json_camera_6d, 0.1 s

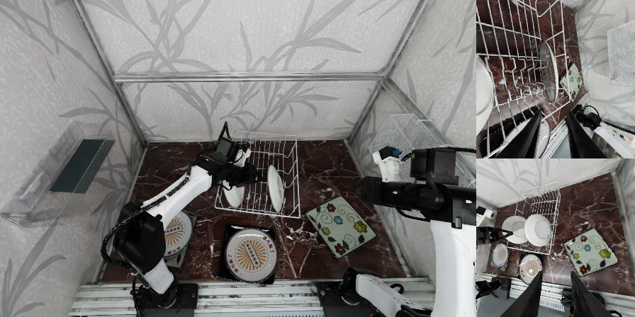R 346 87 612, -26 3 97, 95 19 25, 40. L 66 77 787, 72 25 65, 70 -27 -67, 36. Camera 876, 0 -64 -77
{"right": {"position": [0.346, 0.087, 0.612], "rotation": [0.180, -0.980, 0.079, 0.950, 0.194, 0.246], "gripper": 0.040}, "left": {"position": [0.066, 0.077, 0.787], "rotation": [-0.007, -0.930, 0.368, 0.696, -0.269, -0.666], "gripper": 0.036}}

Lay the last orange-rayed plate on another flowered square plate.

{"right": {"position": [0.346, 0.087, 0.611], "rotation": [0.179, -0.981, 0.078, 0.950, 0.193, 0.246], "gripper": 0.040}, "left": {"position": [0.083, 0.081, 0.801], "rotation": [-0.020, -0.927, 0.375, 0.709, -0.278, -0.648], "gripper": 0.036}}
